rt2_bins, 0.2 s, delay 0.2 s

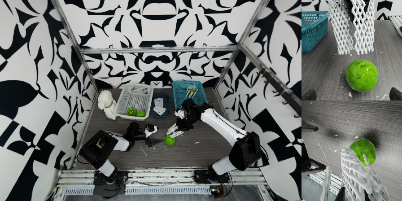R 236 -105 158, -7 46 -89, 15 -87 -46, 21. L 230 12 106, 17 -96 -24, -99 -16 -5, 87. Camera -127 63 907, 63 0 -78, -1 -100 0

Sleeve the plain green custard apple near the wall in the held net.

0 128 131 128 125 128 128 197 129 126 137 124 129 128 9
